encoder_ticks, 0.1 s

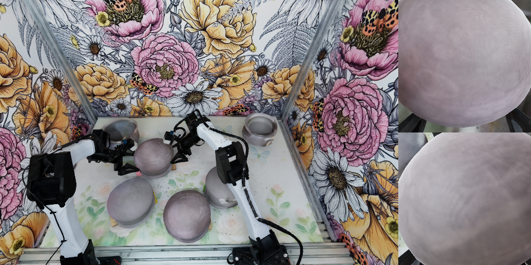R joints 23 149 134 -64 -52 -69, 436 26 78, -20 77 -60, 98 18 -10, 93. L joints 3 119 80 -45 51 74, 404 194 77, 12 -77 -62, -97 -22 9, 93. Camera -121 -67 862, 66 -4 -75, -6 -100 0
2310,3748,3569,1321,1456,1259,93,2085,3397,2963,1536,2632,2894,93

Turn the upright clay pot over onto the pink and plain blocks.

2337,3735,3538,1390,1396,1260,93,2068,3431,2955,1578,2716,2918,93
